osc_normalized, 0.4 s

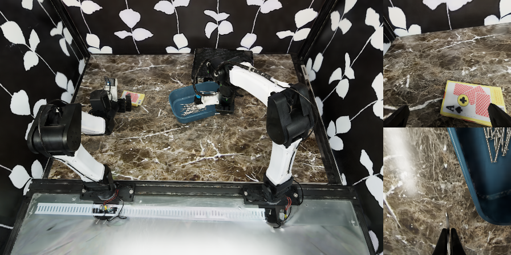R 303 -132 102, 1 0 -100, 100 -8 1, 2. L 403 324 80, 92 4 -40, -1 -99 -12, 95. Camera -193 -35 842, 50 3 -87, 3 -100 -2

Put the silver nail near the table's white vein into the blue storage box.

[0.494, 0.312, -0.065, 0.109, -0.190, -0.018, 1.00, 0.000, 0.000, 0.000, 0.000, 0.000, 0.000, -1.00]
